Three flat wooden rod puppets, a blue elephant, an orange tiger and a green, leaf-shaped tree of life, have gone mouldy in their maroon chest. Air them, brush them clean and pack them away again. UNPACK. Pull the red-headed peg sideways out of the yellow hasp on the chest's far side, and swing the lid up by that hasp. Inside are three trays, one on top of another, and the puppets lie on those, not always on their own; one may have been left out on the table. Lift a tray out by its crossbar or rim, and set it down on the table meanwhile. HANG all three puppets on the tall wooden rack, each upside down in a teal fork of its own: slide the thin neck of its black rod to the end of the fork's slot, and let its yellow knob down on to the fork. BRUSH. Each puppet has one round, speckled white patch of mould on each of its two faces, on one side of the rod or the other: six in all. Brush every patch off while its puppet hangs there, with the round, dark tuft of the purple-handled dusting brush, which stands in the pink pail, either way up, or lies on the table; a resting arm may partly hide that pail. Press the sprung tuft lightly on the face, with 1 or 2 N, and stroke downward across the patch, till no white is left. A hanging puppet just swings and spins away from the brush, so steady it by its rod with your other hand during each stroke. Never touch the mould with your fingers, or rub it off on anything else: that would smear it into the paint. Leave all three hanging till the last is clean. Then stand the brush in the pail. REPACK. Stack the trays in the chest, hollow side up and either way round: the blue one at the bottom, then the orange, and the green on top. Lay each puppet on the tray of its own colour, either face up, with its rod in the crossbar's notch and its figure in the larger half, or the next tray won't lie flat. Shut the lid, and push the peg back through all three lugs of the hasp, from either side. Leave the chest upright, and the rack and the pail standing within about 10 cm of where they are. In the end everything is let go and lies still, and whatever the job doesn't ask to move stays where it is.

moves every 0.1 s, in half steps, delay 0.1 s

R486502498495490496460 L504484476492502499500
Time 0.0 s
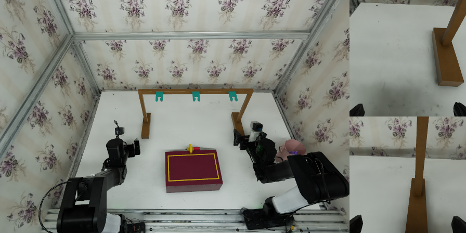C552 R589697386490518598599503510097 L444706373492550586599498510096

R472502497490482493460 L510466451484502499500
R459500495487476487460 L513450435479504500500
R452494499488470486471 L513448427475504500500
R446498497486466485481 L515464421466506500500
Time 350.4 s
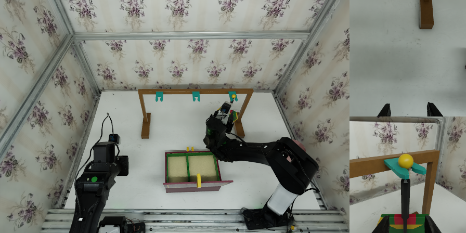C552 R565668393552499585585501448038 L449682337498578563600500504038

R519510546495496503500
R514510534
R514504530
R514496530
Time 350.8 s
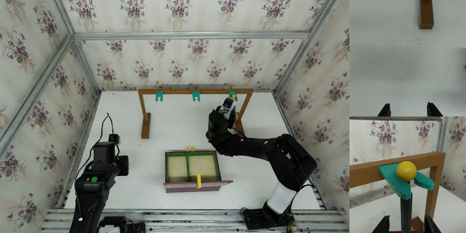C552 R567669399552501586586501448038 L449682337498578563600500504038

R512484523
R510480516
R506488508
R507492504
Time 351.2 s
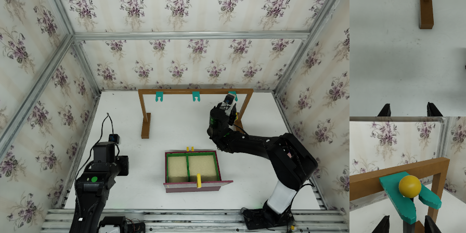C552 R568667402551501586586501449038 L449682337498578563600500504038

R508492502
R510492503
R510490503
R508488501
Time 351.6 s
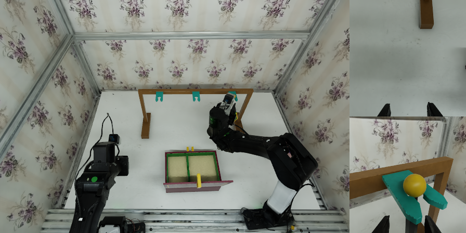C552 R568667403551502586586499449038 L449682337498578562600500504038

R506488500
R503490499
R500496500
hold
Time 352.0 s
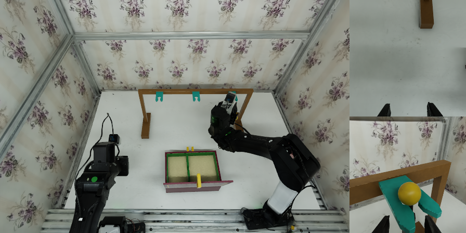C552 R569666403550502586586500450038 L449682337498578562600500504038

hold
R500500500500500500462
R500500500500500500462
R500500500500500500484
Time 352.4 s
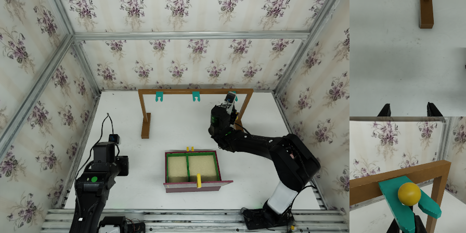C552 R569666403551502586586501449014 L449682337498578562600500504038

R500500500500500500490
R500500500500500500490
R500500500500500500490
R498494499
R497486497
R497486497
R497486497
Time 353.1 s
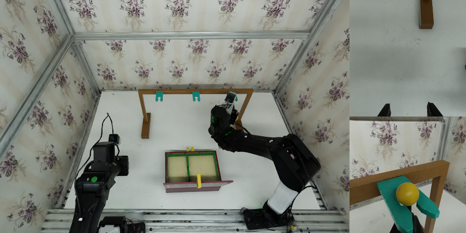C552 R569666402551503586586500449011 L449682337498578562600500504038

R496486499
R496488499
R494488498
R496486499
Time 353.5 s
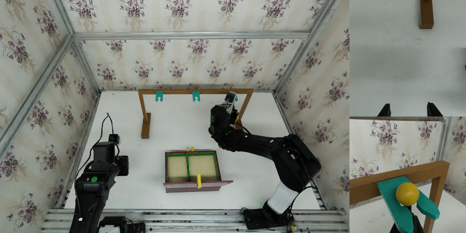C552 R569665402551503586586499449012 L449682337498578562600500504038

R496488499
R498488499
R499490497
R501494498
R501496498
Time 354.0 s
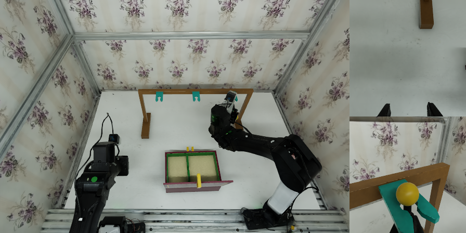C552 R569664402551503586586500449012 L449682337498578562600500504038

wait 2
R501498496
R501498492
R501500490
R502502488
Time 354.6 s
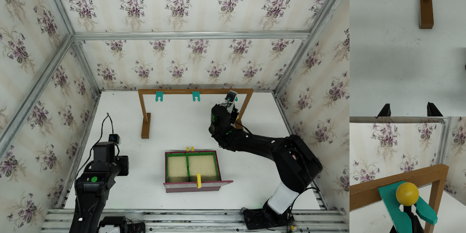C552 R569663402551502586586501449012 L449682337498578562600500504038

R502506482
R501510477
R504510474
R505510472
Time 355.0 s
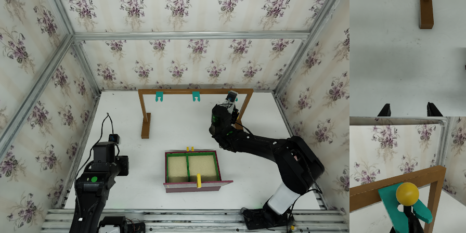C552 R569663401550502586586501450012 L449682337498578562600500504038

R503512478
R503512478
R504512476
R503514478
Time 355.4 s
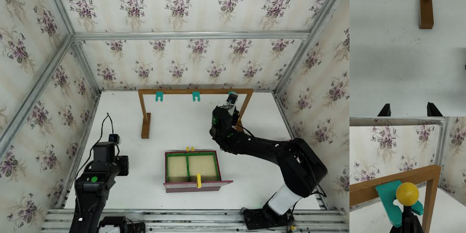C552 R569662398550502586586502450012 L449682337498578562600500504038

R503516484
R503518490
R504520493
R502520492
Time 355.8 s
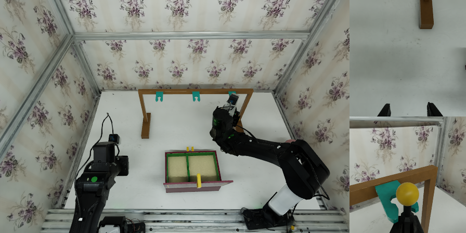C552 R569661397550501586586503450012 L449682337498578562600500504038

R502520492
R502518494
R501512496
R501506498
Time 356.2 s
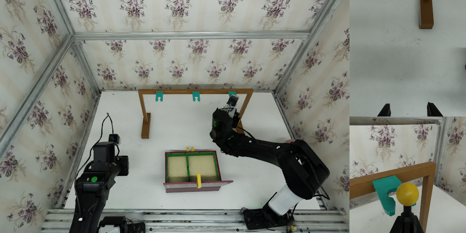C552 R569663396551502586586501449012 L449682337498578562600500504038

hold
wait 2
R492500472496494494490
R485496443490488491490
R486494445490490493490
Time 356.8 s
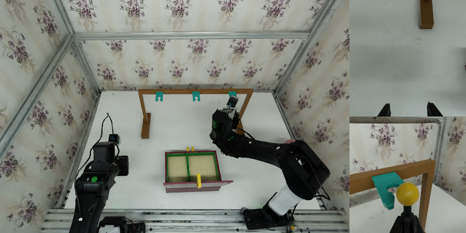C552 R569664394550502587587500450012 L449682337498578562600500504038

R481488462485484487490
R473498481477478480490
R461508483467470472490
R451508482462464469490
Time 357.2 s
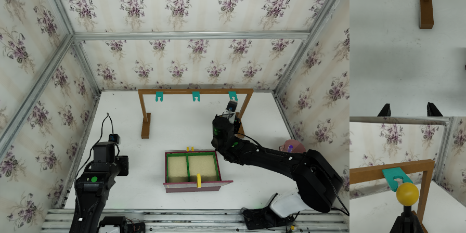C552 R566662387542505591591494458012 L449682337498578562600500504038

R447502483462460469490
R449498483461460471490
R450500480462458469490
R451502476462458469490
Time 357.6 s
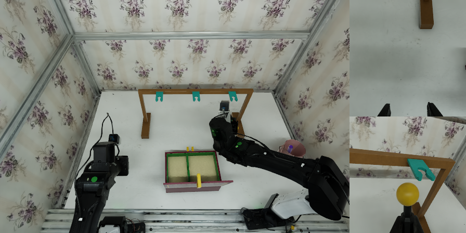C552 R559661384526516595595478477012 L449682337498578562600500504038

R452506472460458468490
R454508468460458468490
R454510466459458470490
R457512463459458470490
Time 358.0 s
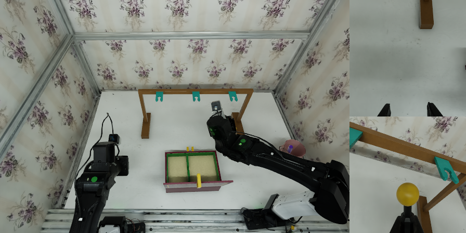C552 R552661381512528595594466498012 L449682337498578562600500504038

R457516459459458470490
R457520457461458473490
R458528455459458470490
R458536455459460470490
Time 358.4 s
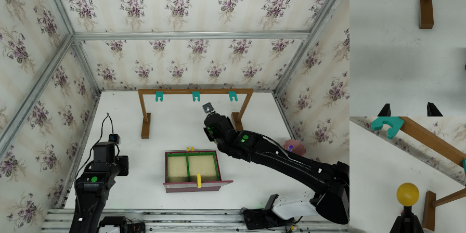C552 R545662375497546589587457525012 L449682337498578562600500504038

R456542454457460469490
R455550452455460469490
R456552448456460467490
R458552447457460469490
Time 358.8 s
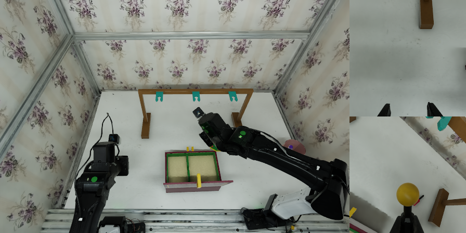C552 R538666369487562578575455548012 L449682337498578562600500504038

R461552445457460469490
R463552446457460469490
R461550445458460468490
R462550443458460468490
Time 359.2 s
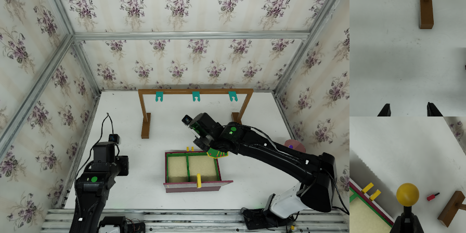C552 R531672363483576562560458568012 L449682337498578562600500504038

R465552440457458469490
R470554438455458469490
R472554436455458469490
R470554436455458469490
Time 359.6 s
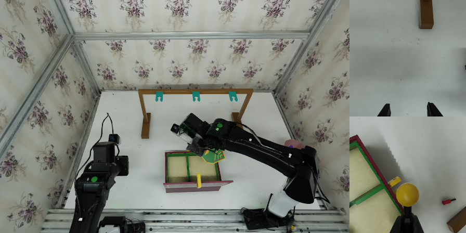C552 R523678356483588545541465584012 L449682337498578562600500504038

R472556430455456469490
R477556427455456471490
R483556427457458471490
R488552433458464474490
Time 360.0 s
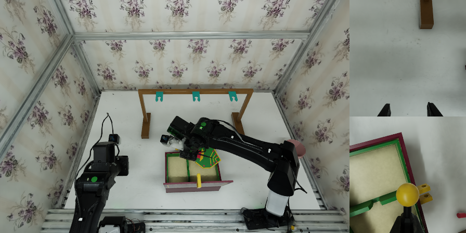C552 R516686349486595526521477595012 L449682337498578562600500504038

R494544439464468476490
R501540450469474479490
R507536458474480483490
R511532466478484484490
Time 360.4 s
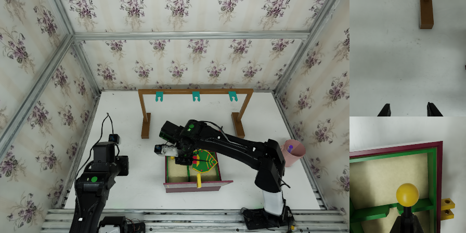C552 R512692344490599513507487599012 L449682337498578562600500504038

R512528470480488485490
R512528470482490486490
R511526472482490486490
R511526472483490488490
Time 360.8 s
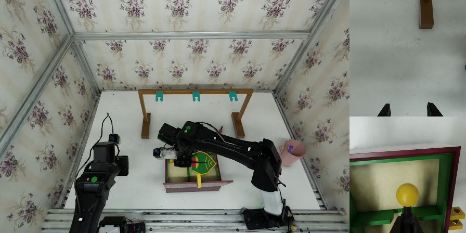C552 R511695342491599509502491600012 L449682337498578562600500504038

R511526474483490488490
R512522475483492488490
R516522476485494487490
R516518478485494487490
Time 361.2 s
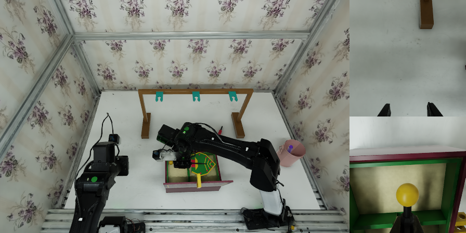C552 R510696341492599507500493600012 L449682337498578562600500504038

R517516480487494487490
R517516480487494487490
R516514482487496487490
R516512484489496490490
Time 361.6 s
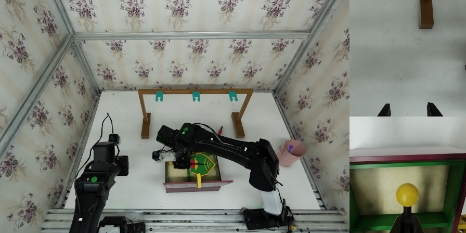C552 R510697341493600506499494600012 L449682337498578562600500504038

R513504485492498493490
R511498491495498496490
R506498496
R503498499
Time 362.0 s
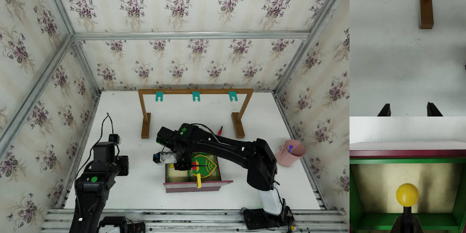C552 R512699339496600501497499600012 L449682337498578562600500504038

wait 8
R497502503
R493508502502498501490
R491512501503498503490
R489518503505496504490
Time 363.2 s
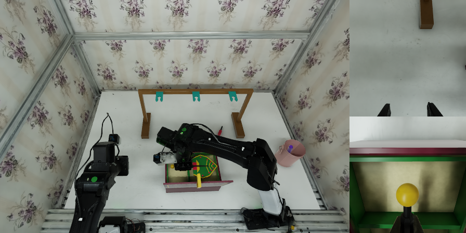C552 R512699339496600501497499600012 L449682337498578562600500504038

R491524501
R498530499
R503532499
R503532499
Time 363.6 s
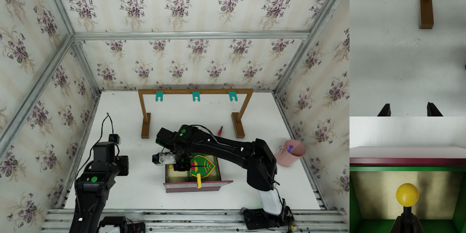C552 R510701339494600502496498600012 L449682337498578562600500504038

R502528501
R502528501
R503530499
R505530497
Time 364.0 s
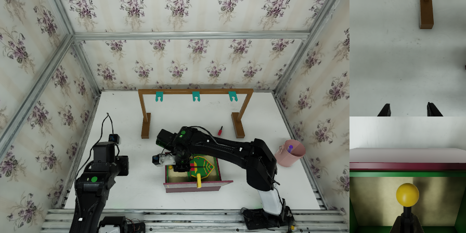C552 R510703339493600502496498600012 L449682337498578562600500504038

R505524497
R504518499
R504518499
R507518498
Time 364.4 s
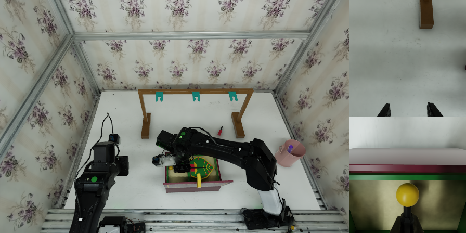C552 R510704339493600502496497600012 L449682337498578562600500504038

R505516497
R504510499
R502506501
R502504501
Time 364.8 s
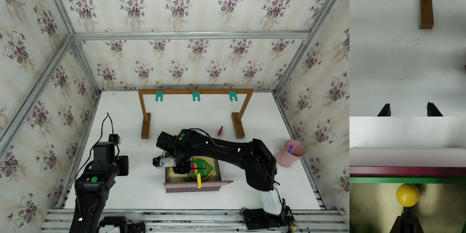C552 R510706339494600502495497600012 L449682337498578562600500504038

R502504501
hold
hold
hold
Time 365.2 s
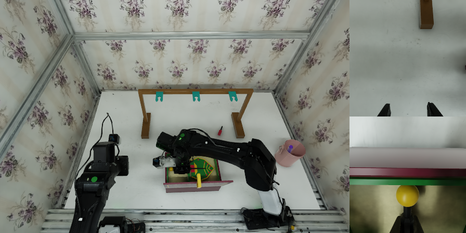C552 R511706339495600502495497600012 L449682337498578562600500504038

hold
R500500500500500500528 L514488496510512509528
R500500500500500500528 L526476492518522516528
R502470501500502500521 L533468488523528520514
R504440499 L529474488524526524500
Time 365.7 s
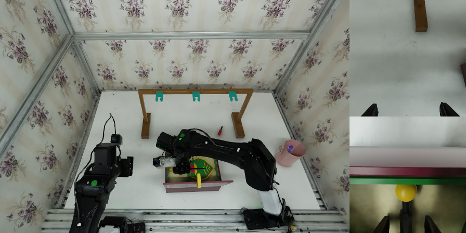C552 R511706339495600503495497600038 L452679336500574567600503497066

R502424501 L518488491518520523500
R527426509502514507500 L519492493515520524500
R559438513506528508500 L519488493519522525500
R562450510504528508500 L516488495518518523500
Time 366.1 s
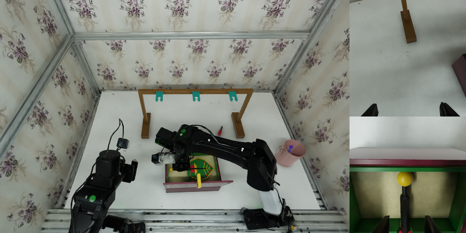C552 R511699339494600504496496600038 L458674334504565576598513484066

R567448522508536515500 L516484495520520523500
R567454528512542521500 L521482494524522524500
R556468520510534516500 L516488497519518521500
R553466525513538519500 L518484495522520522500
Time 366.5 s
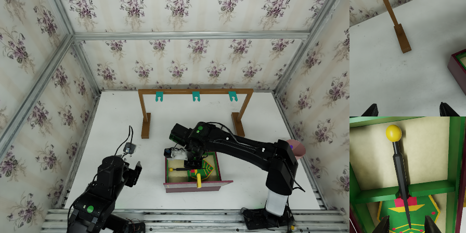C552 R524694340493600506512495599038 L462670332509557582593524473066

R551466531515542524500 L520480496524520524500
R545476525512536521500 L516486497519516519500
R552468529514538521500 L520480496523518520500
R553468532517540525500 L520478496526520523500
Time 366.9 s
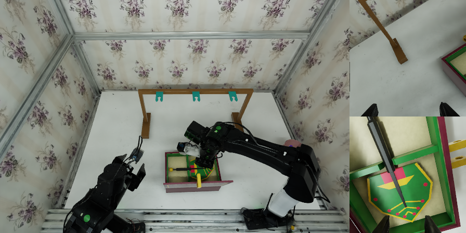C552 R534691342489599512529491595038 L467666330515549586587535464066

R545476525512534521500 L518484495521516519500
R550472527514538521500 L520480496523518520500
R551470531517540525500 L525476495526520523500
R545478525515534519500 L518482497522514518500
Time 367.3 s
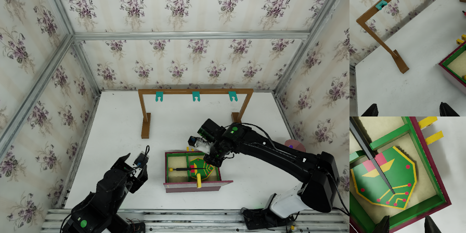C552 R543690344485597519544490589038 L471662328522542588578546459066

R550472527516536522500 L523478493525518519500
R553472530517540525500 L525474493527518521500
R574474530519548525500 L533470488532524525500
R578468532522550528500 L538464485536528526500
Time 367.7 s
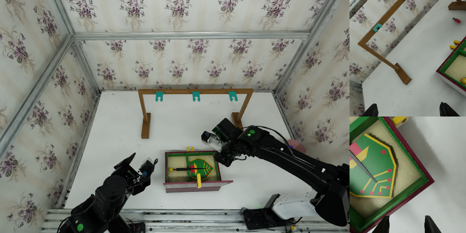C552 R554688346482595527560489579038 L476658326531534589568558455066

R576468531525550527500 L537464484538526525500
R574470530523548526500 L539464483538526525500
R574472530523548526500 L542466480538524525500
R574474532523548526500 L543466478538524525500
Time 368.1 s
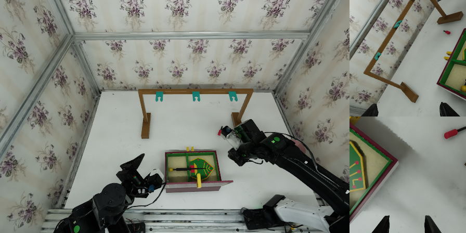C552 R568686348481590540579490560038 L484652321544523587551573455066

R570474529525548527500 L546470475538524525500
R569472527526546525500 L546474475540522526500
R567472526526546525500 L549482472540522526500
R569470527526546525500 L552488470540520526500
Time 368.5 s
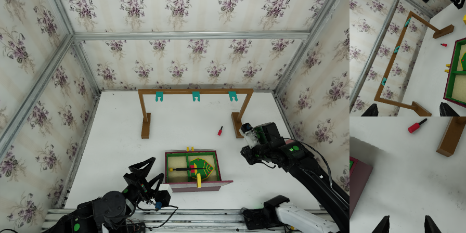C552 R582684350486584552592492537038 L492647316558514580533586461066

R541476522520532521500 L553498471540520526500
R515478519516516516500 L556504470540520526500
R494482517513506513500 L557516468540518526500
R493482517511502510500 L558522462540520526500
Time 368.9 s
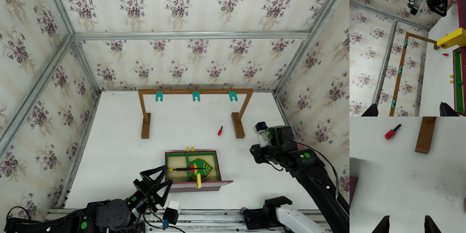C552 R590683351490580559598496522038 L501647309568507573516595475066

R493482515512502508500 L556532463543520524500
R494484513512502508500 L551538466543518524500
R494486511510502507500 L543542472541516522500
R498490508507502504500 L535538476537514516500
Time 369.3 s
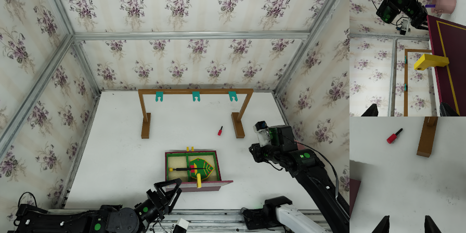C552 R589682352488579561598498521038 L510653303577505564499600493066

R498492506 L527532481532512512500
R501496503 L519518485522510505500
L519514485518510504500
L518516485515510505500
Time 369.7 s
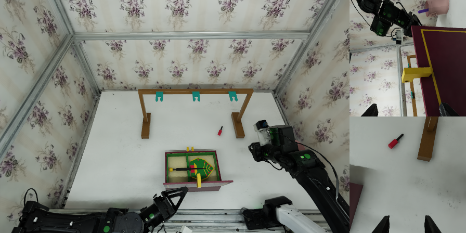C552 R588681353487577563598499521038 L513659301579502561491599508066

L518524485515510507500
L515526486513510506500
L514524488511508506500
L514522488511508506500
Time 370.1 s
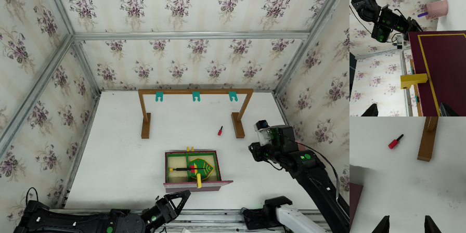C552 R588681353487577563598499521038 L515661299581501558488598514066

L514522488511508506500
L513522487510508503500
L509518490506506502500
L507512492504506501500
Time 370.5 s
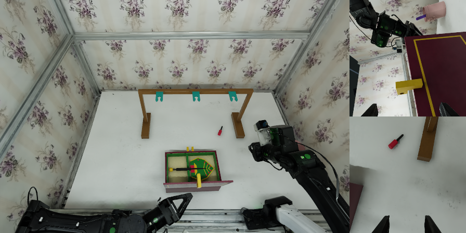C552 R588681353487577563598499521038 L517663298583501556486597519066

L506508494
L504508495
L503508497
L503508497
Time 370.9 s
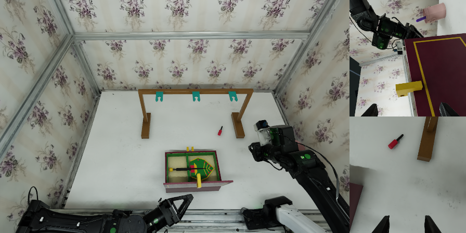C552 R588681353487577563598499521038 L517663298583501555486597521066

L503508497
L503508499
L502504501
hold
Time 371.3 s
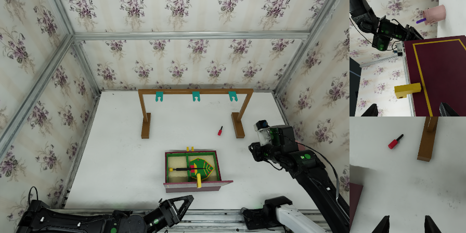C552 R588681353487577563598499521038 L517664297584500554486597521066

hold
hold
hold
L516500516
L531498529502502501500
